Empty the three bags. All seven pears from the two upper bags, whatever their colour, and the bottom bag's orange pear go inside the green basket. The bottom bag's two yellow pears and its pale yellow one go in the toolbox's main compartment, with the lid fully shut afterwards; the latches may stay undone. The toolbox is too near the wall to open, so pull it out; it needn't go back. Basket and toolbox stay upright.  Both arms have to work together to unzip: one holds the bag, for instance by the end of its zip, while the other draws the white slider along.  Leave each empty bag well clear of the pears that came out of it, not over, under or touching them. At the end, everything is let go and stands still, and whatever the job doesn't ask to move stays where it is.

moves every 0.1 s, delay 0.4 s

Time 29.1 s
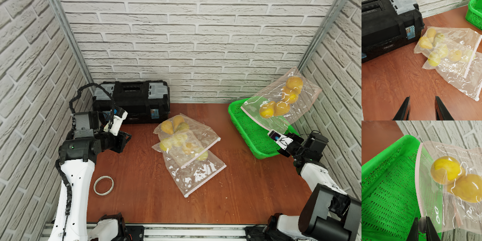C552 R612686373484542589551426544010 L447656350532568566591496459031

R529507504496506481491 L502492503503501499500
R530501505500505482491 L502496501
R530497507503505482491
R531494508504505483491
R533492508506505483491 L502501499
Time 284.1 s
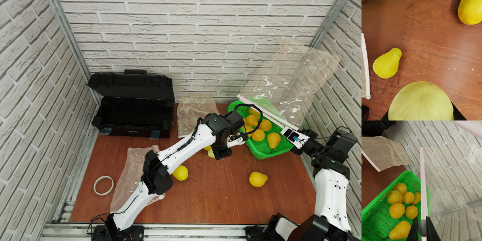C552 R604657359461527588551427545010 L543687349523596516527510404051

L501502500
L501502500
L501502501
L501502501
L501502500
L501502500
L486501505501496499490
L472500511502493498490
L461495514504490496490
L475483519507491492490
L478478521509491490490
L477483520509490490490
L466491518507489493490
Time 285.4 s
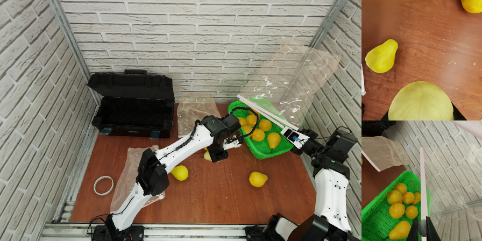C552 R604657359461527588551427545010 L537691348518597514529508405051

L475492517506491494490
L475489520507491493490
L473489519507491493490
L463491517506489493490
L473489516506491494490
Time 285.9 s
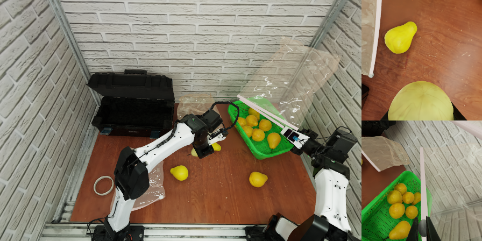C552 R604657359461527588551427545010 L523688353522595521542510410051

L474489516507491494490
L473490516507491493490
L464493516506490494490
L472492515505492495490
L473490516506492494490
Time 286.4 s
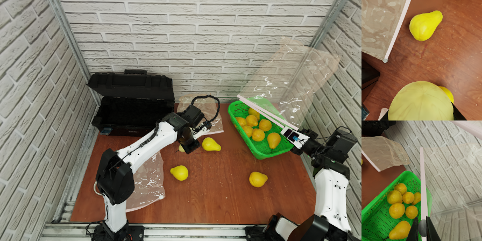C552 R604657359461527588551427545010 L510686359524593529554512417051

L473492515507492494490
L464494514506490494490
L473492513506492494490
L474490514506493494490
L474491514506493493490
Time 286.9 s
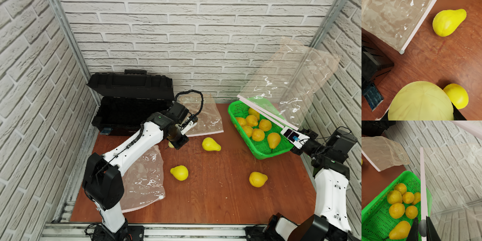C552 R604657359461527588551427545010 L498684364523590536564514424051

L466493515506491493490
L473494512506493495490
L475492512506494495490
L474492513507494494490
L466492515507492493490
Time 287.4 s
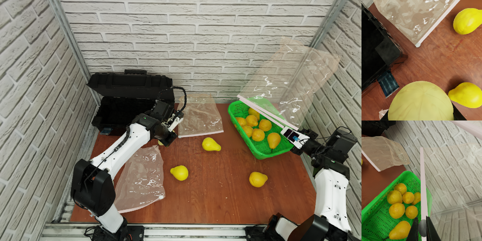C552 R604657359461527588551427545010 L484683368522588543574514434051

L472493513506494495490
L474492513507495495490
L474492514507495495490
L467492515507493495490
L474492513507495496490
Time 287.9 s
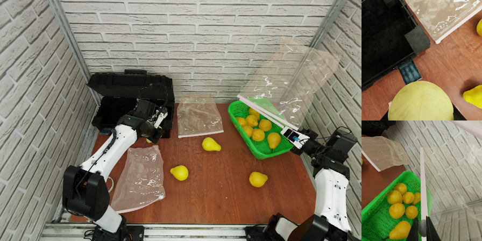C552 R604657359461527588551427545010 L470682373520585549583512446051

L475492512507495496490
L473492513507495496490
L465491515508493495490
L472492513507495496490
L474493513507495496490
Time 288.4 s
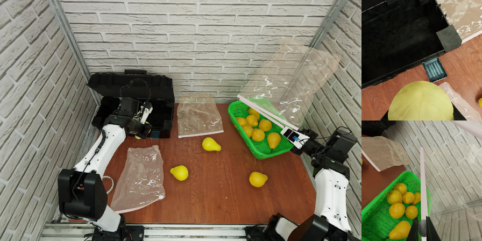C552 R604657359461527588551427545010 L457681377517582555590510458051

L474493514507495496490
L466493517507493495490
L473495514506495497490
L473496516506495497490
L472495519507494496490
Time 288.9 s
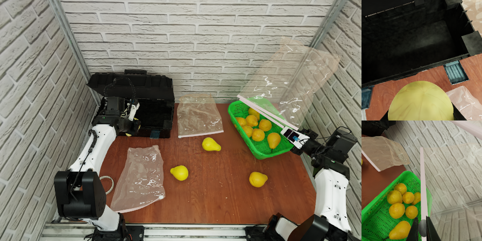C552 R604657359461527588551427545010 L444679381514579560595508468051

L464494523508492495490
L471493520507494496490
L472490523508494496490
L472490525508494496490
L467491527509492496490
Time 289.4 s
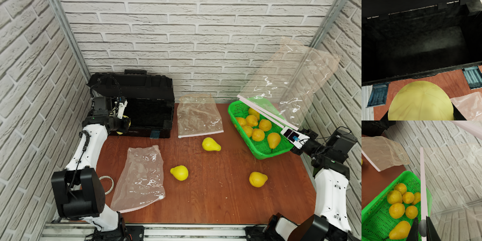C552 R604657359461527588551427545010 L431679384510576564598505479051

L473500534508494497490
L485508541507497498490
L496507538506500498490
L499510539506500499490
L502510541506500499490
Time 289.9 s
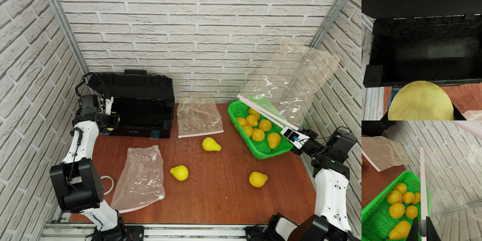C552 R604657359461527588551427545010 L418679390505573568600501492051

L503506539507501500490
L502514538504501501490
L500521535500500501490
L499517531
L500525528496500502490
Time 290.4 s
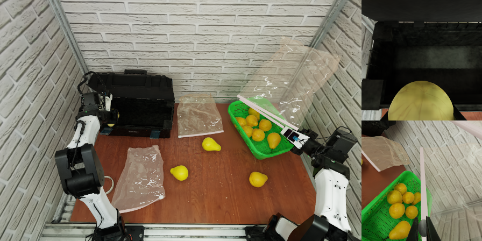C552 R604657359461527588551427545010 L415686402505572569600499494051

L500530523492500502490
L500526520493500502490
L501533514487500502490
L501539509481500502490
L501540511481500502490
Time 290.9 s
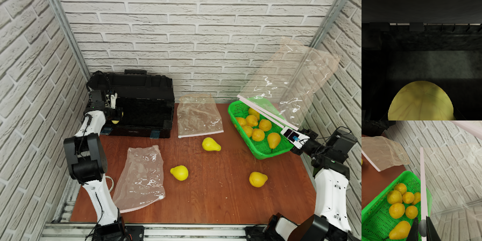C552 R604657359461527588551427545010 L416695413505575566600499494051

L502545505481500502490
L502547497483500501490
L501544498487500501490
L501531497492501501524
L501519498496501501524
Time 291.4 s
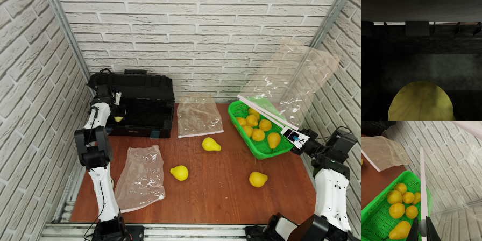C552 R604657359461527588551427545010 L416705422503583555600500494051

L501508500498501501517
L501506501
L501506501
L501507501
L501490495502501500500
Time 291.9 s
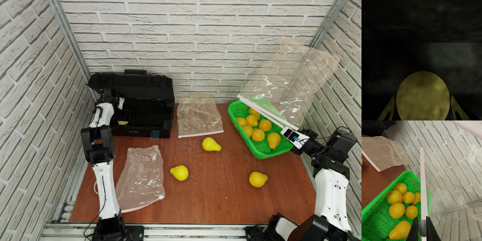C552 R604657359461527588551427545010 L416716421503590544600499495073

L500472490505501500500
L500461487512501500500
L499445490520501500500
L499431495527501500500
L496426499531501499500
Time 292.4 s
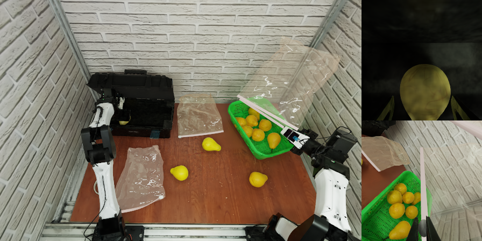C552 R604657359461527588551427545010 L416716420503590543600499495074

L493427493529501499500
L493429485526500499500
L494434474520501499509
L496438466515501499509
L498447462510502500513
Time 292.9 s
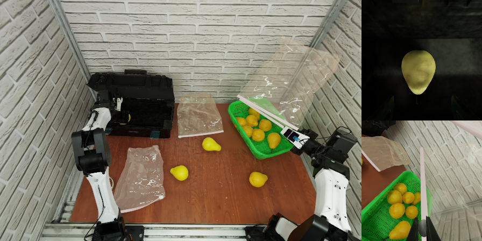C552 R604657359461527588551427545010 L418703412504582557600499494074

L500458460506502500509
L503473465502503500505
L515490466498506501500
L525500466495508501500
L531505466494509502500
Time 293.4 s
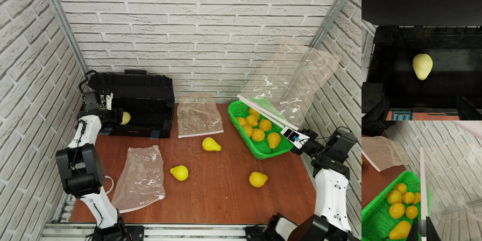C552 R604657359461527588551427545010 L416682401503571571600500495088

L536504468494510503500
L538503469494510504500
L537505469494510504500
L524504476495507503500
L522505475495506503500
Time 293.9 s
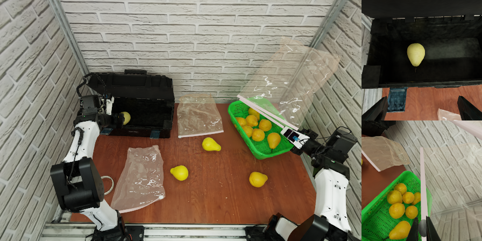C552 R604657359461527588551427545010 L422680389507574567599501489091

L525506474495507504500
L532507469494508505500
L525503475496507504500
L523503475496506503500
L524505474495506504500
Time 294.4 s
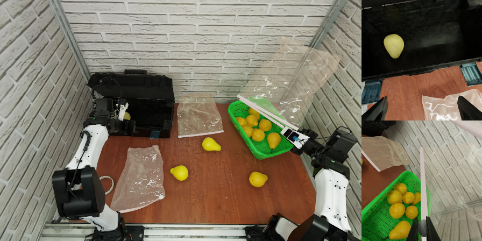C552 R604657359461527588551427545010 L435682381512579560597502477091

L530509469493507504500
L524506475495506503500
L521506475495504502500
L522507473494504503500
L528508469493505503500
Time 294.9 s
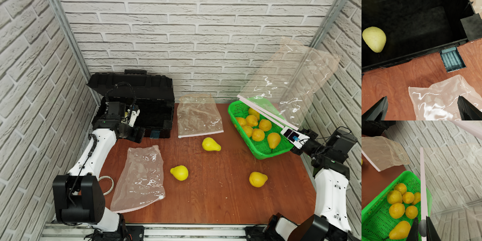C552 R604657359461527588551427545010 L447685373514584552594505467091

L522506475495504502500
L519506475495503502500
L520507474494503503500
L527508470493505503500
L521506475495504502500
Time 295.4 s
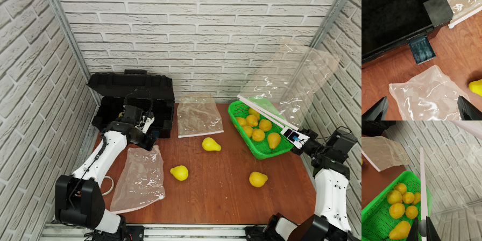C552 R604657359461527588551427545010 L461688365517588544589505455091

L519508476494503502500
L520509475493503503500
L527511472492504504500
L520510478493503503500
L519509480493503503500
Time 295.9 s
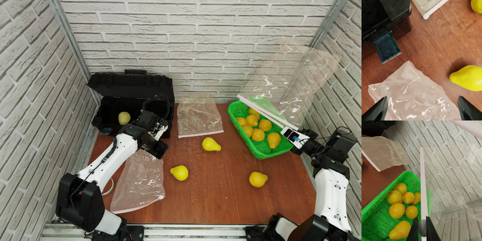C552 R604657359461527588551427545010 L473690357518592536584505446091

L521506481494503503500
L527505479494504503500
L523504482495503502500
L516504485495501502500
L512503487496501502500
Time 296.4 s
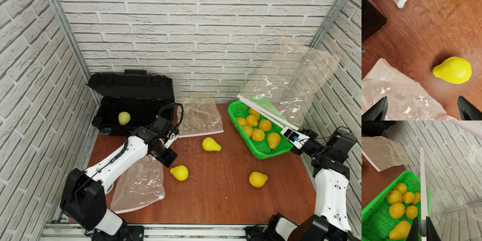C552 R604657359461527588551427545010 L483694348517595526579503439091

L512503488496501502500
L511503488497501502500
L509502490497501502500
L506501493
L505500494498500501500
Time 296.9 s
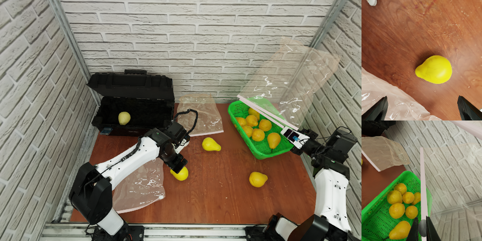C552 R604657359461527588551427545010 L492696342516597519574501433091

L504500494
L504500494498500501500
L505501493497500502500
L502500495
L500500496
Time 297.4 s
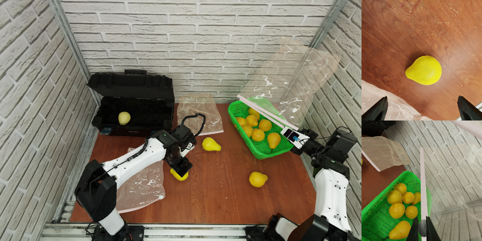C552 R604657359461527588551427545010 L497697339515598516572500430091

L497499497
L497499498
L498499498
L498499498
L498499499
